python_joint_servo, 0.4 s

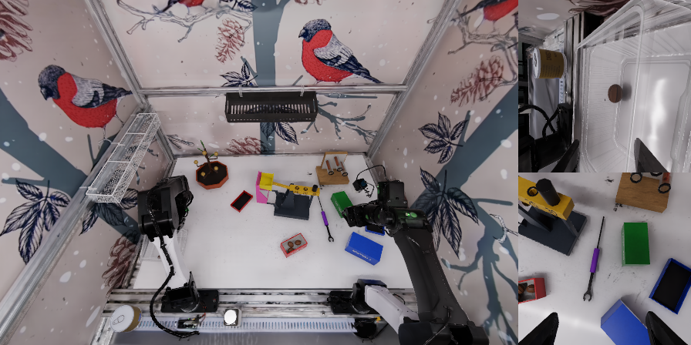R joints -5 58 60 -59 -11 -17, 255 -292 216, 55 15 -82, 27 -96 0, 76. L joints 12 121 80 -93 -26 -84, 205 423 77, -70 32 -64, 69 6 -72, 45. Camera -121 34 899, 64 2 -77, 1 -100 -2
right.servo_j([-0.081, 1.009, 1.046, -1.038, -0.193, -0.298])
right.gripper.move(0.076)
left.servo_j([0.205, 2.109, 1.402, -1.630, -0.450, -1.471])
left.gripper.move(0.045)

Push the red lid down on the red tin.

left.servo_j([0.201, 2.101, 1.401, -1.641, -0.470, -1.474])
